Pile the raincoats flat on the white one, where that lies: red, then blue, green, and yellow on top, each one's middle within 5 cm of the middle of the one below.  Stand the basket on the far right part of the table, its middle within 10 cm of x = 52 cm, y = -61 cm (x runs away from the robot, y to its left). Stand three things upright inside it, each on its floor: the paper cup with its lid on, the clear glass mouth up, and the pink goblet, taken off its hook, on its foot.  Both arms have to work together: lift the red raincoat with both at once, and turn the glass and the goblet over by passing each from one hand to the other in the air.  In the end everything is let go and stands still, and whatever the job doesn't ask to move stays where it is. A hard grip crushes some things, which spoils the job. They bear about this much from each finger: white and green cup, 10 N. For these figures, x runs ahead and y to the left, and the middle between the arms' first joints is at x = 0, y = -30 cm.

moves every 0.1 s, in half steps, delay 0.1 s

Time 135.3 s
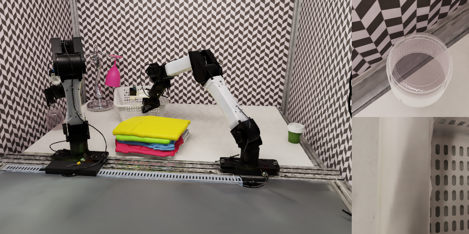C520 R463621592448582526486462591012 L372604568449573545567501574088

R570464497495522498490
R574452493495524498490
R576440492496526500490
R559444497497522499490
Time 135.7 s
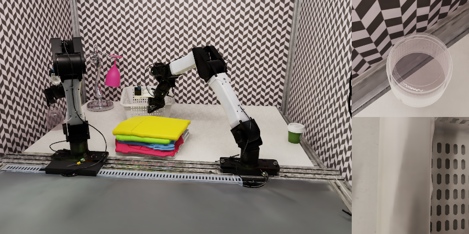C520 R470620591452583528493464593012 L372604568449573545567501574088

R540450498500514500490
R525454499501508502490
R518456497503506503490
R518456497503506503490
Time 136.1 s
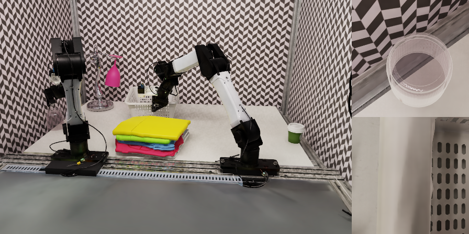C520 R473619591454584529496465594012 L372604568449573545567501574088

R518456497503506503490
R517458500503504503490
R510464505504502505490
R503474507506500504490
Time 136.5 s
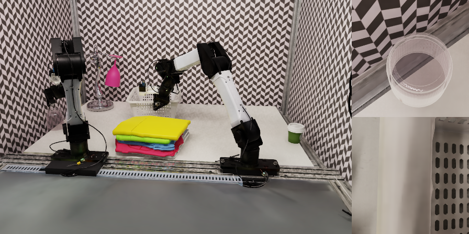C520 R475615591455584530499465594012 L372604568449573545567501574088

R497488503
R494498500
R494502500
R494502500
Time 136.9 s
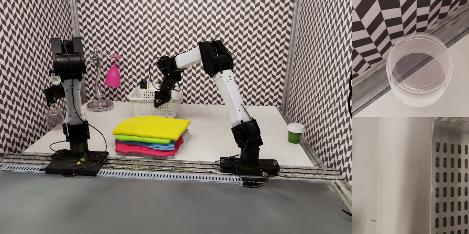C520 R476613591455583532500464593011 L372604568449573545567501574088

R494500500
R494500500
R496500501
hold
hold
R496500501
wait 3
R510494505503516501490
R522488507506532500490
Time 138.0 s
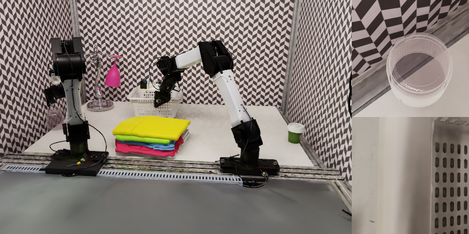C520 R476614592454583533500463593011 L372604568449573545567501574088

R536480510507548497490
R543470512509558496490
R544464515514562497490
R546462519516564496490
